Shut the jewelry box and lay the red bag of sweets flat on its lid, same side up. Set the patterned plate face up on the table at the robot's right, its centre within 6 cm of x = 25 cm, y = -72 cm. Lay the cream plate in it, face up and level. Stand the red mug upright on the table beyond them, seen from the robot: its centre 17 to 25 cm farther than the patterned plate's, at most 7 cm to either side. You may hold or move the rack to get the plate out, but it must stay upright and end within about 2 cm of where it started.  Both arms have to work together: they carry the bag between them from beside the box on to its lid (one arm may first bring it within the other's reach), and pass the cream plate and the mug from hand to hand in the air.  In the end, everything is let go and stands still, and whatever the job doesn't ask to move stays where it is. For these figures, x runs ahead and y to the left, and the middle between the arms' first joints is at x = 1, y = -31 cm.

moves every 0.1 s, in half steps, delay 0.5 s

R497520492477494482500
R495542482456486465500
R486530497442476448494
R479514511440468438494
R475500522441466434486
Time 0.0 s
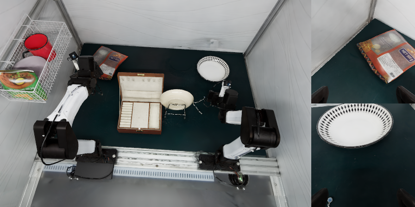C563 R592719382511552585599504485093 L412681389459559570582490557093

R475504520441466434488
R477510514439468434483
R479506513439468434489
R481500517439468434484
R481494517439468432489
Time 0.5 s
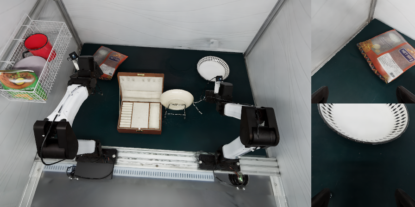C563 R587719387515568572597476503083 L412681389459559570582490557093

R480492523444468436489
R476490526446468437494
R472492534463476454500
R469490540480482469500
R483496519489490481500
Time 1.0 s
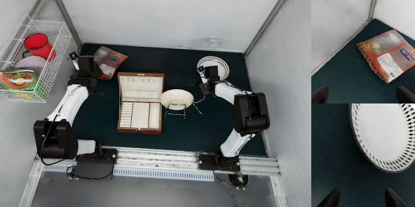C563 R579716397528579555579448534056 L412681389459559570582490557093

R496500504491496487500
R506504494491500489500
R506504496493500490500
R504504498495500492500
R502504498496500494500
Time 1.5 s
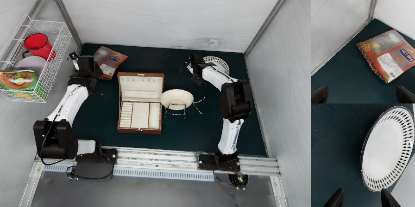C563 R570713408538579547559440554051 L412681389459559570582490557093

hold
hold
hold
hold
hold
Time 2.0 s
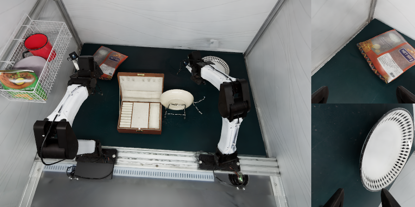C563 R571713407541579545556439556051 L412681389459559570582490557093

hold
R501504508502498500500
R501510514504498502500
R503518520
R508524524
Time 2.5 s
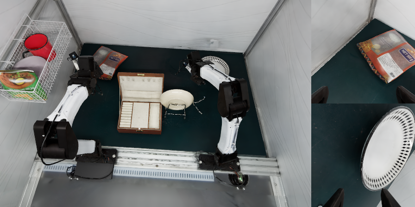C563 R571713407542579544555439557051 L412681389459559570582490557093

R512530525
R512532525
R518532529
R520530531506500504500
R522530533506500504493
R522530533504500504493
R518528527502500504495
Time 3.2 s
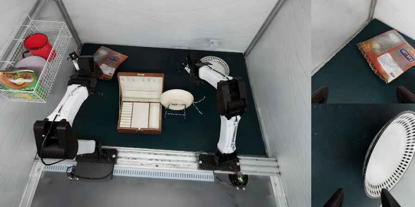C563 R571719410542579545554439558051 L412681389459559570582490557093

R516522523
R509512515504500506500
R505504512504500506500
R501500508504500506500
R500500506502500506500
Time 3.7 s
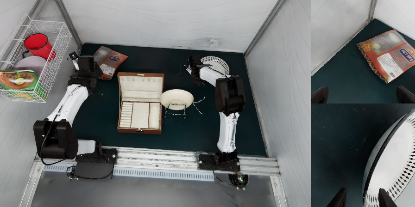C563 R576726413543579544554438558044 L412681389459559570582490557093

R500502506502500506460
R500502506502500506460
R500502506502500506480
R500502504
R500502506
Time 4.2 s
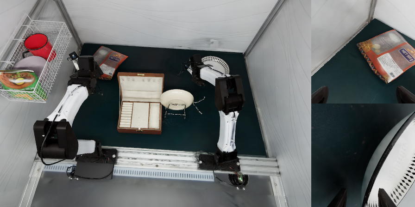C563 R577727414543578544554438557043 L412681389459559570582490557093

R500500504
R502500504
R502500504
R500500504
R502500504
R502502502
R502502500500500502497
R504492496498500502497
R503482492496500502497
R505462490494500500497
R505444486494500500497
R501424488
R501406490500500496497
R502398498508502495497
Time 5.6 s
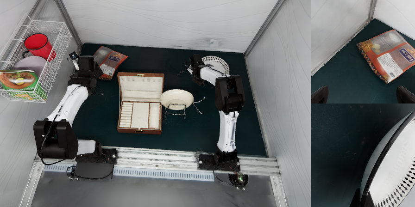C563 R577727415542579544554439558004 L412681389459559570582490557093

R503390508516504495497
R505394514520504495497
R505398516522504495497
R507400518524504492497
R507400518524504492497
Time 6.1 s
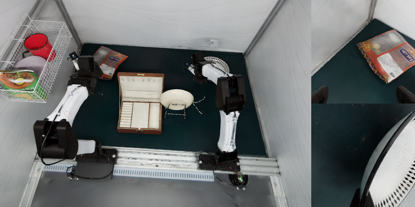C563 R577724413539584538556445563004 L412681389459559570582490557093

R507400518524504492497
R507400520524504492497
R509404521526506492497
R508416524524506492497
R509442517520504493497
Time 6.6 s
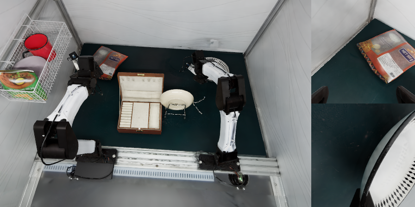C563 R577724412538585537556447564004 L412681389459559570582490557093

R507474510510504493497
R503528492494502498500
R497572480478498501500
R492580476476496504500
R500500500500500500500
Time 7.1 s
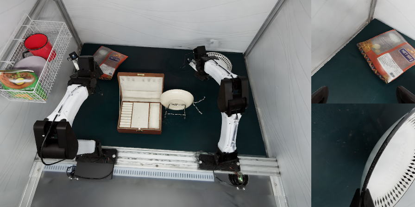C563 R578705417542576549555435553000 L412681389459559570582490557093

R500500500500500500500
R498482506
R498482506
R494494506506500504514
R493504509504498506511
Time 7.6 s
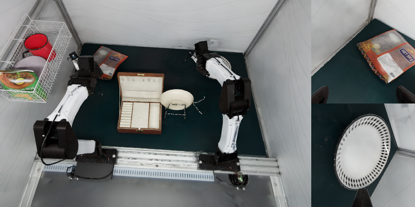C563 R579706417544575549555434552000 L412681389459559570582490557093

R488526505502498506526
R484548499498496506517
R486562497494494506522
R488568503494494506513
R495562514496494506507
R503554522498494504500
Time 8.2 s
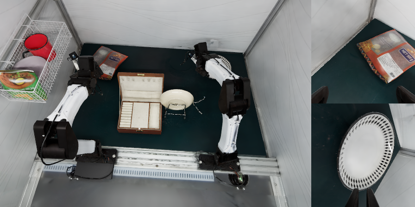C563 R579707417544575550555434551024 L412681389459559570582490557093

R510548525498494504500
R516546525
R515540521498496502500
R511532515498498502500
R501518512
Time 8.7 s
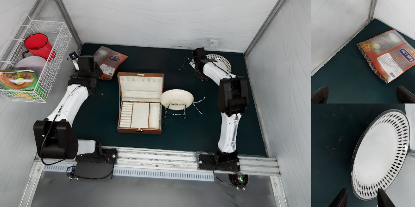C563 R578717417542577548555436554041 L412681389459559570582490557093

R497506512
R495500512
R495498512
R495498512502496502500
R495500512
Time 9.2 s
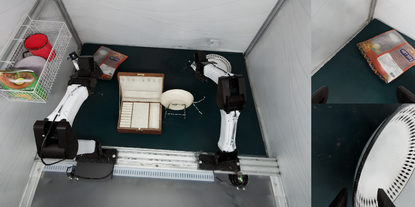C563 R582724419543578545556437555041 L412681389459559570582490557093

R495498510
R495498508
R496498504
hold
hold
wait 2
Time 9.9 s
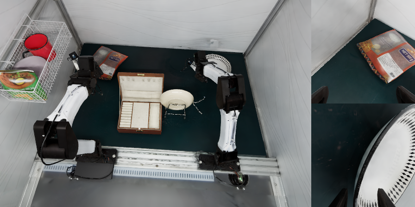C563 R581724420542578547555437555041 L412681389459559570582490557093

R502504498496500500500
R502508496494498500500
R500510496494498500500
R501510492492500501500
R504508494494500500460
R504504494496500500460
R504502494496500498482
R508494497
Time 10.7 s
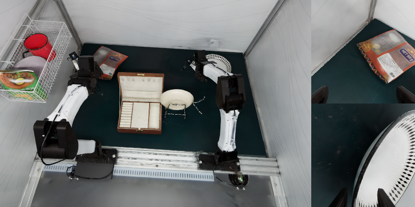C563 R580725421541578547555438556041 L412681389459559570582490557093

R508494497
R508494497
R508496495
R508496493498502496496
R509486489496502496496
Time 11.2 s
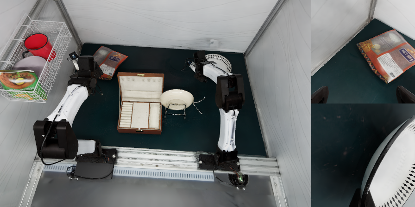C563 R580726421539580545556440558005 L412681389459559570582490557093

R509476485494502496496
R509458483492502497496
R509440481494502496496
R509422487
R508406495
R506398506510502497496
R505390520520504497496
R506398526526504496496
R506400530528504496496
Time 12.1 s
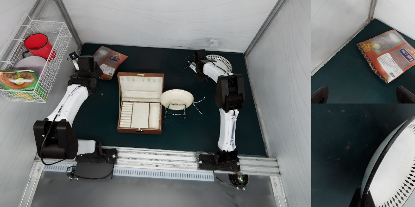C563 R580725418539583540555444561005 L412681389459559570582490557093

R506404532528504498496
R508404532528504498496
R506404532530504498496
R506404532530504496496
R506408530528504496496
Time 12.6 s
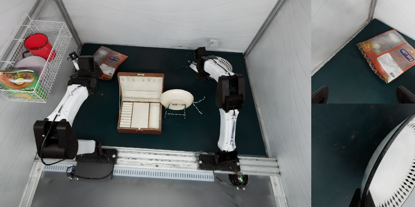C563 R580722416539585535555448565005 L412681389459559570582490557093

R508418530526504496496
R510438523520504497496
R507470514512504497496
hold
R502518496
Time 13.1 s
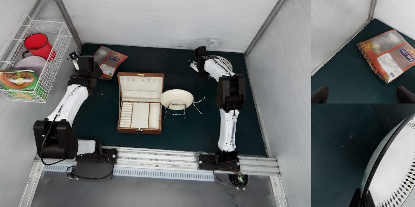C563 R580718417539584538555446564005 L412681389459559570582490557093

R500522494
R500522494
R498520494
R500520494
R500520494
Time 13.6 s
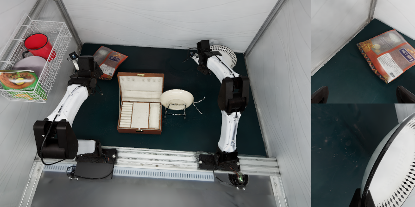C563 R581708421541579546555438556005 L412681389459559570582490557093

R500520494
R498520494
R498518496
R500514498
R500512498
R500512498
R498508500
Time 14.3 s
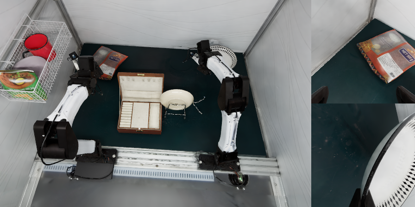C563 R581709421541579546556439556005 L412681389459559570582490557093

R498504500
hold
hold
R498496500
R498496500
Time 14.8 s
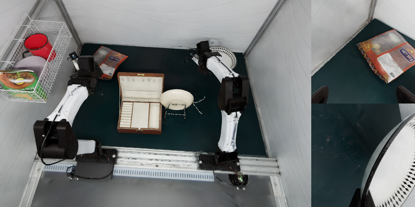C563 R581710420541579545556439557005 L412681389459559570582490557093

R500496500
hold
R500496500
R498496500
R498496500
R505492488506498502496
R514488475510498501496
R526486438508500501496
R539462417512502501496
R538442405518508503496
R534438402520512503496
R521448398518518501496
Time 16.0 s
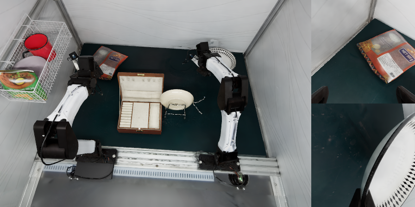C563 R581715418541580543555440558005 L412681389459559570582490557093

R517464393514524501496
R510476385510528499496
R506482375506532498496
R505484369504536496496
R507486365504540494496
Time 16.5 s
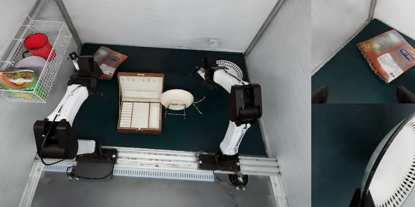C563 R589713394542582540559442556005 L412681389459559570582490557093

R513492363502542494496
R517498359501544492496
R519504360499544490496
R523508362499544490496
R522516384499536490496
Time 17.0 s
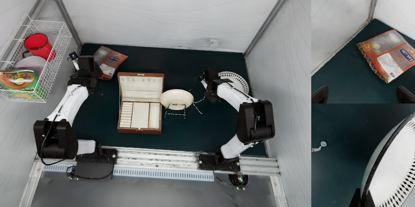C563 R587711371545582535569443544005 L412681389459559570582490557093

R526524402499530488496
R524532436497516486496
R523536460495506484496
R526530470491502483496
R526524472489500481496
